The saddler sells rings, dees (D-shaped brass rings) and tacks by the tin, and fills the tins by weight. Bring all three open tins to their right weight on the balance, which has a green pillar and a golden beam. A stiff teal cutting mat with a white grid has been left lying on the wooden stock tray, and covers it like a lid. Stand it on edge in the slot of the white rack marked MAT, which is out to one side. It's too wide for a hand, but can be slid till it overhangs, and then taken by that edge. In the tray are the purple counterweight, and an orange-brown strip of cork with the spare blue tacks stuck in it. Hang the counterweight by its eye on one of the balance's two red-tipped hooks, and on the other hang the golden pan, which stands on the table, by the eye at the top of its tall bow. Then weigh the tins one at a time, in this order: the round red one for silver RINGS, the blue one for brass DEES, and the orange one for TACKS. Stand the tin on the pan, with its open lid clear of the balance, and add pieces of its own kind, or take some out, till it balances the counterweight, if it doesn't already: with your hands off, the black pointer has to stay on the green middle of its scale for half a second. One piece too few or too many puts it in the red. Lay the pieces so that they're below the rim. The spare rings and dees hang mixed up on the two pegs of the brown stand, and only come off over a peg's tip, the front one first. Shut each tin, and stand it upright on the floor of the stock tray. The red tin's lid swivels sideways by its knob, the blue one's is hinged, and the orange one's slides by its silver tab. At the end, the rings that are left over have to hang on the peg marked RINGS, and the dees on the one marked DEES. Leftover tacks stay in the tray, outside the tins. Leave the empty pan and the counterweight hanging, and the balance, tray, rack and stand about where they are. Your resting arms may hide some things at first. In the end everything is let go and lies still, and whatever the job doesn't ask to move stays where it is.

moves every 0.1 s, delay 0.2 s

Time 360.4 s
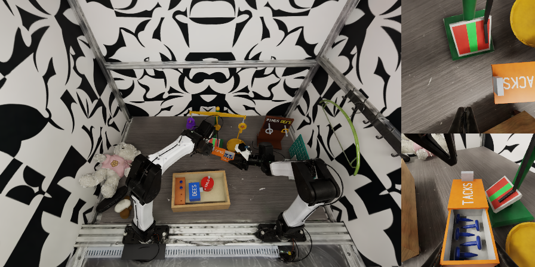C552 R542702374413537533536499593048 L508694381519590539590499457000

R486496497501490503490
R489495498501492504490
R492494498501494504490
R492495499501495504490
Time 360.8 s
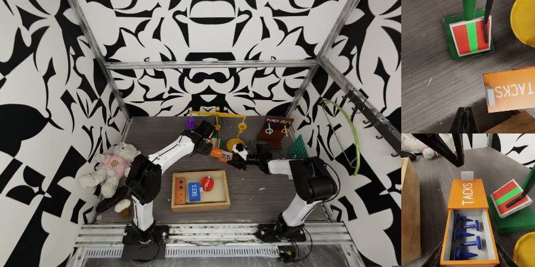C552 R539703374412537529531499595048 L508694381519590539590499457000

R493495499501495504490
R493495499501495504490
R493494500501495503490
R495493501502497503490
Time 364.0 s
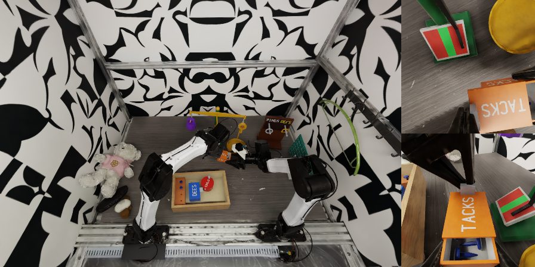C552 R537701373409534524526499597048 L520696379516591539591502459000

L508495497
L507496498
L505497499
L503499500
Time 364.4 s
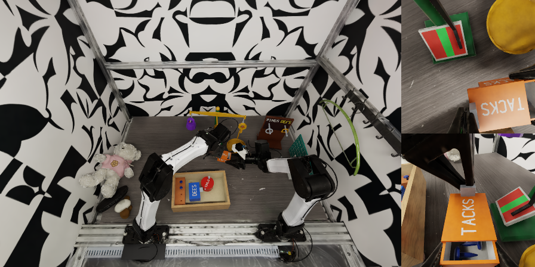C552 R537702373409534524526499597048 L521695378516591539591501459000

hold
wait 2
R499512500 L498493498
R499524500 L495486497
R499534500 L489477494
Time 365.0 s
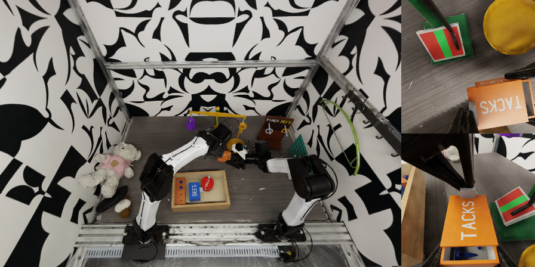C552 R537702373409534525526499597048 L522694378516590539591501459000

R500535497501500499490 L483471492
R500522497 L482474492
R499516498503500500490 L485475495
R498514499504500501490 L489480497
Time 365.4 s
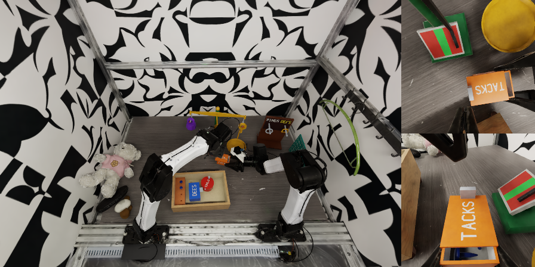C552 R537713374410535524527502596048 L521692376516591538591501458000

R498514497 L491485499
R498516495 L491486499
R498513496 L491486499
R498512496 L493487499
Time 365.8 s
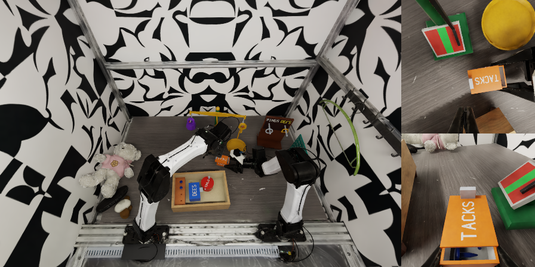C552 R537717374410534526527498596048 L521690375516591538591501458000

R498509495 L494490500
R498508495 L496497501
R498508495 L497502501
R498511494 L499504501
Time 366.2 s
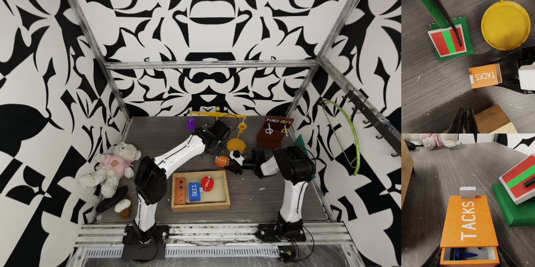C552 R537719375410534526527497596048 L519685375518590539591500458000

R498511494 L499504501
R498510494 L500504500
R498507494 L500504501
R498505494 L500504500
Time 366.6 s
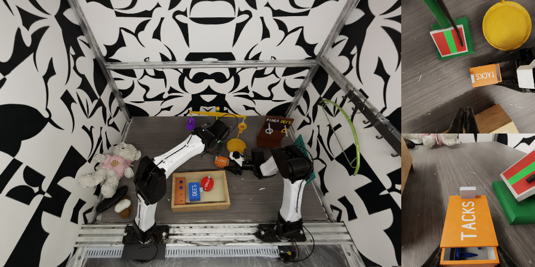C552 R537722375410534526527497596048 L519685375518590539591500458000

R498504494 L500504500
R498504494 L500504500
R498504494498499500525 L500504500
R499504494498500500525 L500503500
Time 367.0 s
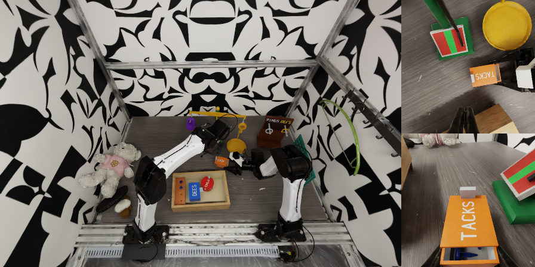C552 R537722375409533527527496596048 L519685375518590539591500458000

R500504495498500500517 L500503500
R501505495497500499500 L500503500
R501506496496500499500 L500503500
R501505497497500499500 L500503501
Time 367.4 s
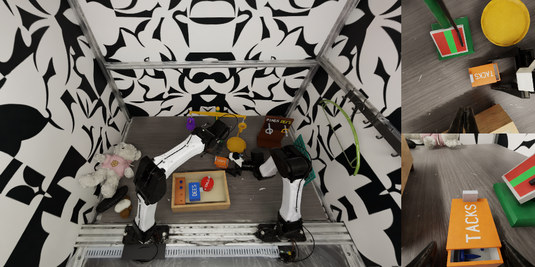C552 R536722374409532527527495596071 L519686375518590539591501458000

R501505497497500499500 L500502501
R501504497 L501502501
R501504498 L501502501
R501502499 L500502501
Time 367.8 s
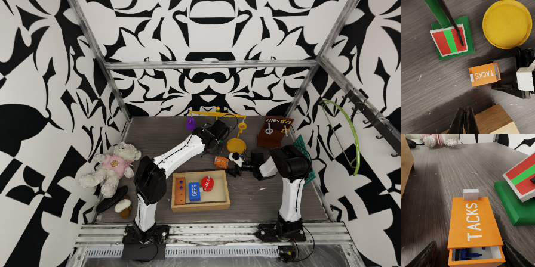C552 R537722374409533526526497596071 L519686375517590539591501458000

R500501500
hold
hold
hold
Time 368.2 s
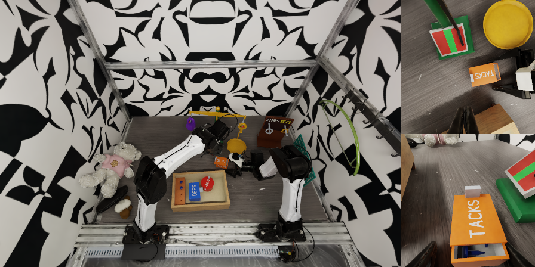C552 R537723373409534526526498596071 L519686375517590539591501458000

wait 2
R508495499
R516491498
R527486495
R535478494
R536476488500503495500
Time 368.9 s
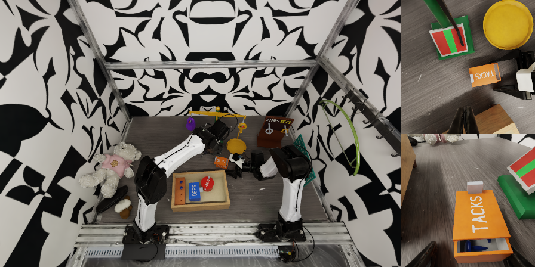C552 R540724372410535525527500596071 L519686375517590539591501458000

R532480480496505490500
R528487479491508485500
R529494484489510482500
R533501491486512480495 L509510500496497501532
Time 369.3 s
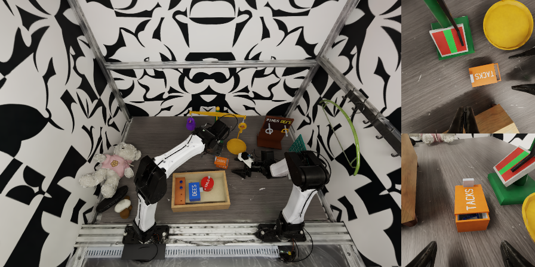C552 R549715369413541529531498595071 L519686375517590539591501458000

R535503494485513478495 L518520499492494502532
R533500499486512479494 L526529497489492503540
R531497502488510480500 L528531491487490504540
R528497502490509483500 L526526486488491504540
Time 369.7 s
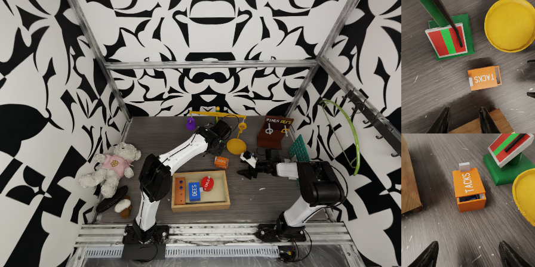C552 R557715367426560531541503591066 L523693378514593535593501462041

R530495503490509482500 L522525490486488503529
R532492504489510481500 L516528494485486503514
R527490505492508484500 L509522495487488502505
R530488505492508483495 L501521491489492502500
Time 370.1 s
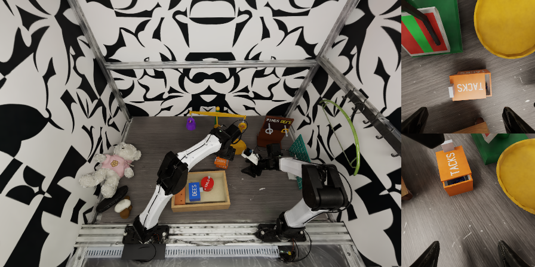C552 R565714369441576529550505587065 L533705378507596525596500473088

R533489503490508482495 L496516491492496501500
R538486505489509479500 L498506494496498500500
R540486506487509478500 L499504495497499500500
R541490502485510477500 L500502495497499500500
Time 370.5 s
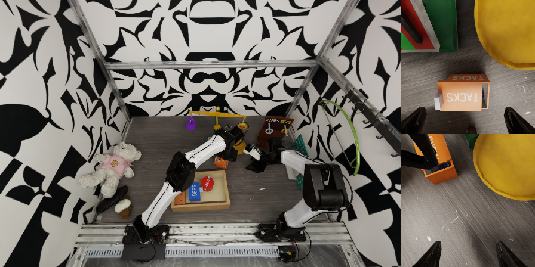C552 R572711372454585527555503583061 L533710377504598520597500477088

R542493498482510477500 L500501495
R542494495482510477500 L500501495
R542494495482510477500 L500501495
R539498494482510477500 L500501495
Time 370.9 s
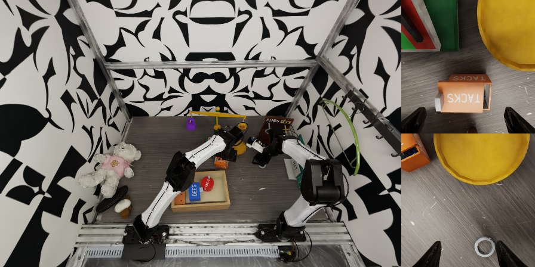C552 R581707377475595520561500579061 L533710377504598520597500477088

R535502493482510478500 L500501496
R526502491486508483500 L500500497
R518505489490506489500 L500498498
R512505490494504493500 L501497499
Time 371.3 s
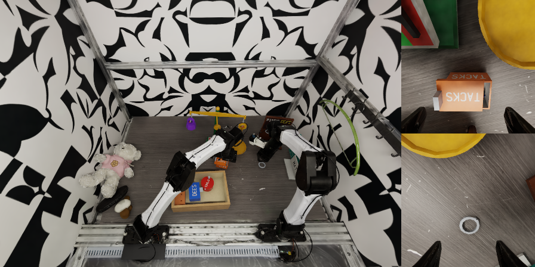C552 R590709378495600507567499574061 L533711376504598518597500478088

R508506493497503496500 L501497500
R506508494497502497500 L501497501
R505509495498502498500 L501497501
R505510497498502498500 L501498500
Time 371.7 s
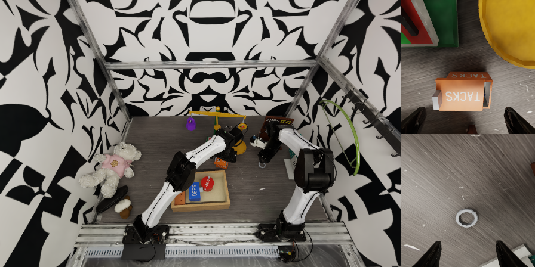C552 R592710376499600503569499572061 L533711376504598517598500478088

R505510498499502498500
R505508498
R504505498
R504502498
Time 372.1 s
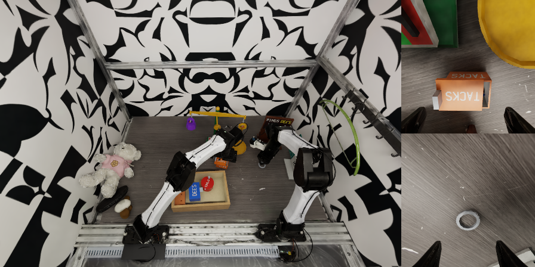C552 R592713376499600502569499572061 L533710376504598518598500478088

R504500498
R504501497
R504500497
R504500497
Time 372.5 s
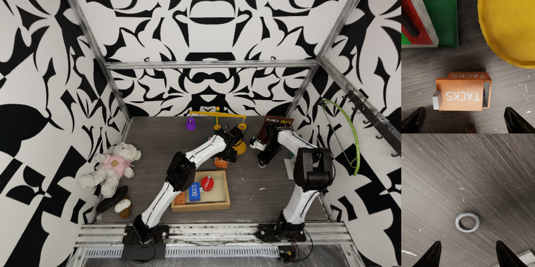C552 R592714376499600503569499572061 L533710376504598518598500478088

R503500498
R502500498
R501500498
R501500498
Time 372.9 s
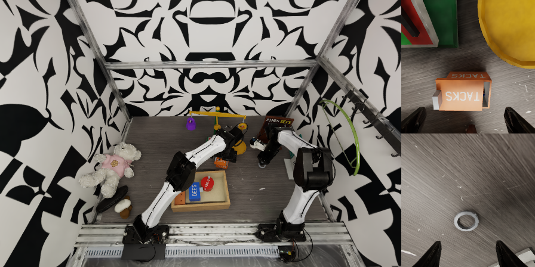C552 R593714376501600503570498571061 L533710376504598518598500478088

R500500498
hold
hold
hold
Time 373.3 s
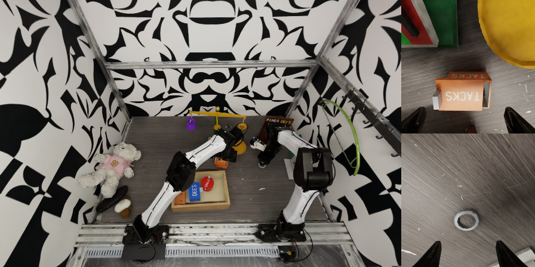C552 R593714376501600502570498571061 L533710376504598518598500478088

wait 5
R500509500500507500500 L498507501
R500517499500514500500 L497516501
R500517499500514500500 L498514502
R500517503501514500500 L503509505503501497500
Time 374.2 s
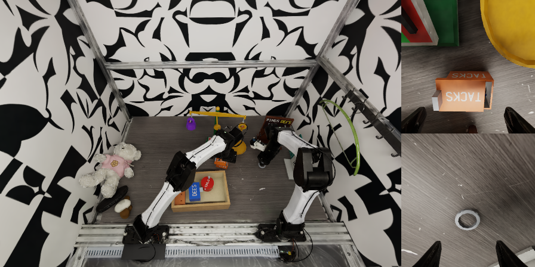C552 R593716375501600500573499568061 L531714375502599515597502478088

R500514507503513500500 L507503508505501496500
R501514507503513500500 L507505508504501496500
R501511506503510499500 L506504507504501497500
R500509507503507499500 L505504506503501497500
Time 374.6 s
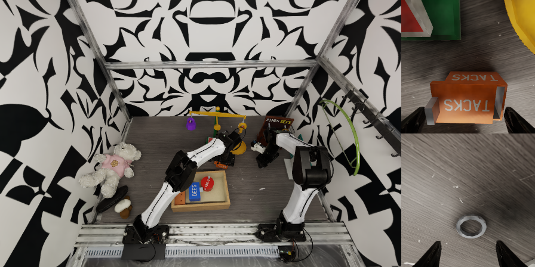C552 R593721373501600498582500558061 L531719374502599516597502478088

R500508507503506500500 L504504505503501498500
R501509506503505500500 L505503505503501498500
R500509505502504500500 L505502506503501498500
R500509505502503500500 L504502506503501498500
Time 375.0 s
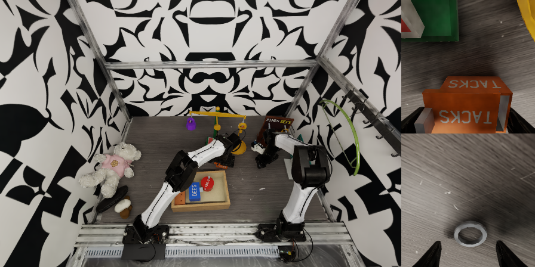C552 R593724374501600499585500552061 L531721375503599516597501478088

R500508506503502500500 L503504505
R500505505 L503503504
R500503505 L503499504
R500502505 L504498504
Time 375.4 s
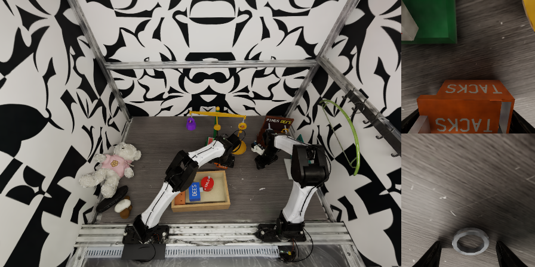C552 R593726374501600499586500550061 L531723375503599517597501477088

R500502505 L503498504
R500502505 L503498504
R500502505 L502498504
R500502505 L502498503
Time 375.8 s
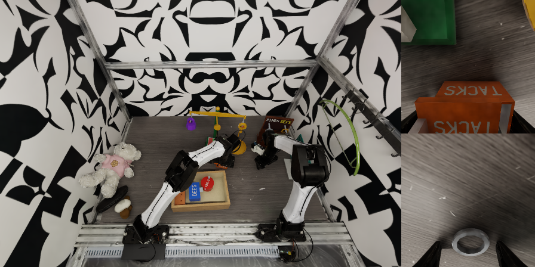C552 R593726374501600499586500550061 L532723375504598517597500477088

R500502505 L502498503
R500502505 L501498502
R500502505 L500498501
R500502505
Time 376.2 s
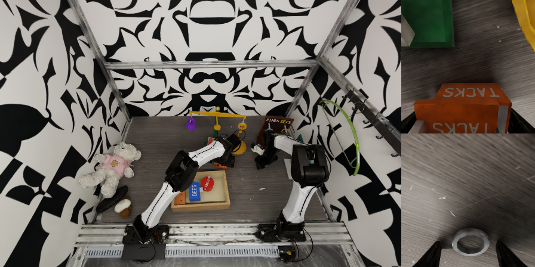C552 R593726374501600499586500550061 L532723376504598518597500477088

R500502505
R500502505
R500502505
R500502505502500500473 L500499500500500500468
R500502505502500500473 L500499500500500500468
R500502504502500500485 L500499500500500500483
R500502503501500500493 L500499500500500500491
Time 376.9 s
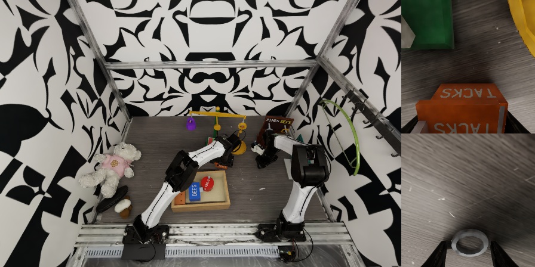C552 R593726374501600500587499550040 L532723376504598519597500477065

R500502502501500500493 L500499500500500500491
R500502501500500500494 L500499500500500500491
R500502501500500500504
R500502501500500500490
hold
R500502501500500500504
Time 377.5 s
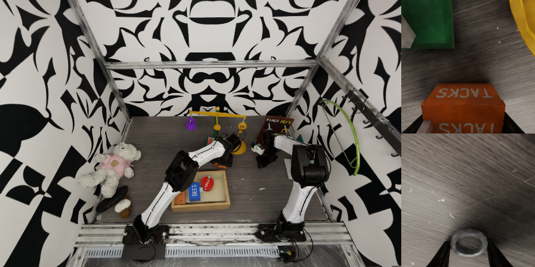C552 R593726374501600500587499550040 L532723376504598519597500477066

hold
hold
hold
hold
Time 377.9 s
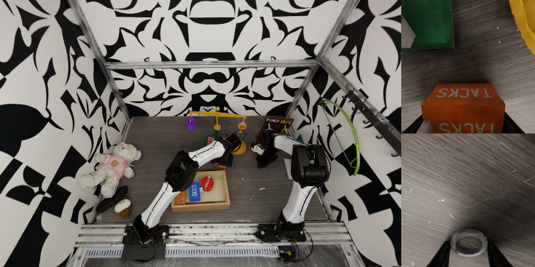C552 R593726374501600500587499550040 L532723376504598518597500477066

R500495500 L496492498
R500489500 L492485496
R500478500 L488477493
R500467502 L486471493
R500461504509502501500 L489467495
R500458505517505502500 L490468497
R499459506523507503500 L491471497
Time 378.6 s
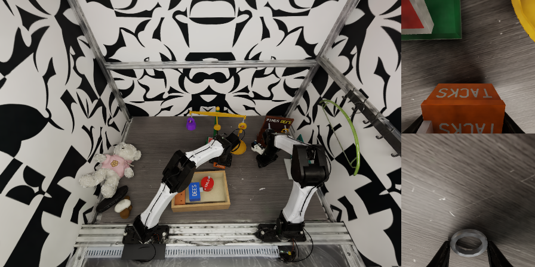C552 R593723375501600500587499550040 L529716374505598519597500476066

R499463511527508504500 L493470498
R499468517529508504500 L496466500
R500471520530509505500 L497462502
R500469523531509505500 L495459496501497498490
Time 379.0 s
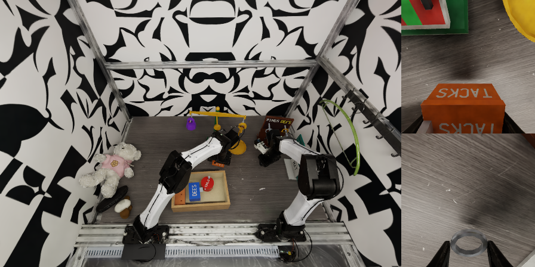C552 R593716373500597522590490542040 L528708372504598518597501476066

R500466527533509506500 L492458490501494498490
R500464527532509506500 L489459479501492499490
R501464527531508506500 L489459472501490499490
R501465525527507505500 L490465473501491498490
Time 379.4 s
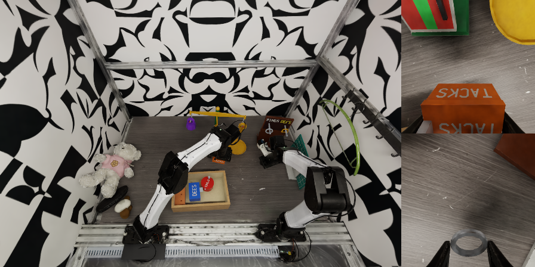C552 R593714375500591542593485533040 L526698371504598518598500479066

R501465524527506505500 L492477464500491499490
R501464523527506505500 L491489459498491501490
R502464521526506504500 L492496460498491502490
R503462522526506504500 L494499460499491501490
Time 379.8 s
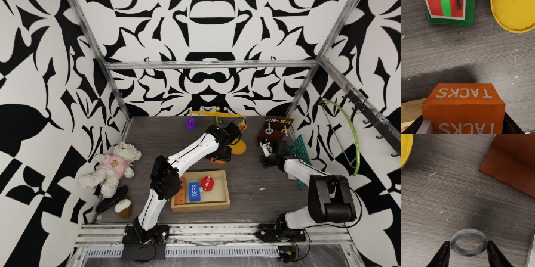C552 R593711378500580560596483523040 L523688359504598519599499486066

R503461523527507504500 L494500460500490500490
R504461522527507504500 L495501462500490500490
R504460521527507504500 L497501463501490499490
R504457522528507504500 L498502463501490498490
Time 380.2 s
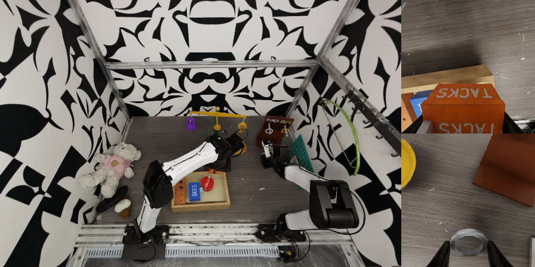C552 R593710380500571571597484516040 L521687346501598517600501491066

R504455521528507503500 L496504464501491499490
R504454521529507503500 L497506463501490499490
R505453521530507504500 L497508463501489499490
R504454520529507504500 L496510466501489499490
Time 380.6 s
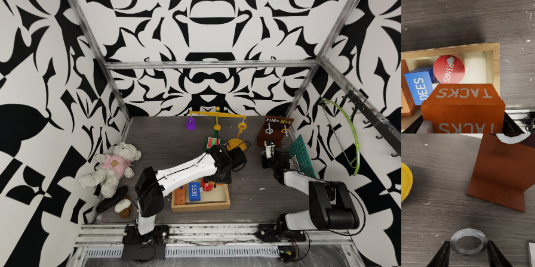C552 R594707382503558581598484507040 L520688333500598517600501496066

R504453520530508504500 L498520479501491499490
R504452520532508505500 L499529493502492499490
R505450521534509506500 L501525502502494499490
R506447522536510506500 L503516505502496499490
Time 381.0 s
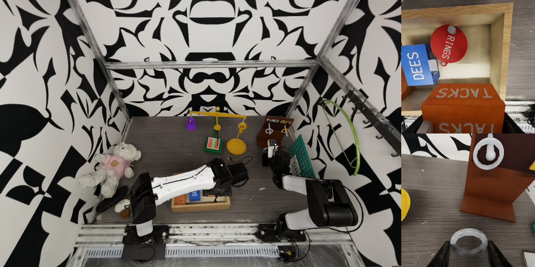C552 R595702385507541591599487498040 L518692323499599517600501501066

R506443525538510507500 L505505505502497498490
R506443526537509507500 L502504504502497499490
R506445521533508506500 L501504503
R505447521527506504500 L499505502
